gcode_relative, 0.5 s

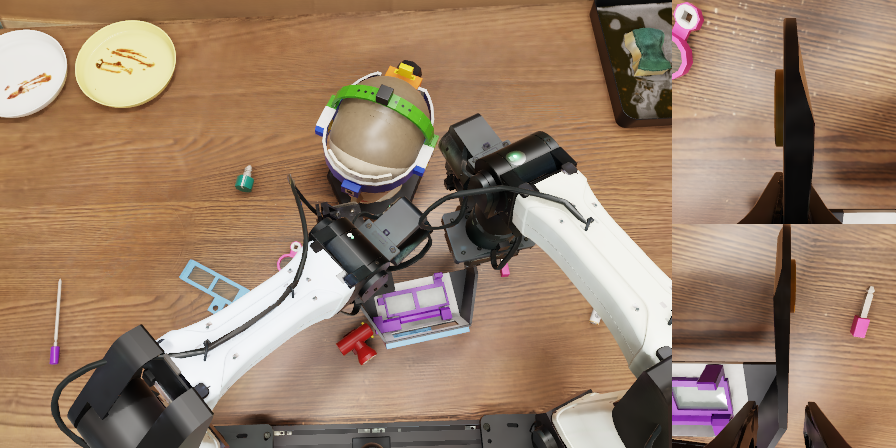R 248 -144 135, -5 -1 -100, 18 -98 0, 24. L 228 28 93, 20 3 -98, 17 -98 0, 5. Camera 36 34 888, 33 1 -94, -3 -100 -3

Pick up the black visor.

T1 G91 G1 X-0.7 Y-0.8 Z-16.6 A-0.5 B1.0 C-0.1 S22.5
T2 G91 G1 X0.0 Y0.0 Z0.0 A0.0 B0.0 C0.0 S0.0
